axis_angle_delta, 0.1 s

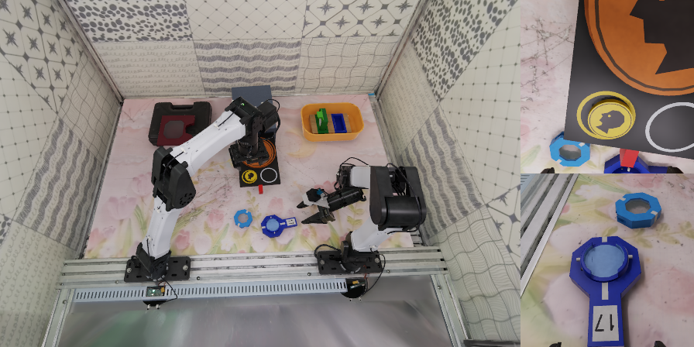R 149 -169 64, -17 86 -49, 99 15 -7, 50. L 291 5 155, 0 0 -100, 25 -97 0, 67. Camera -187 -10 941, 49 -2 -87, -4 -100 0

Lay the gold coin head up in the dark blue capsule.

right position: -0.3 0.0 0.1; rotation: 0.17 0.97 -0.15 1.0; gripper: 5.0
left gripper: 6.6
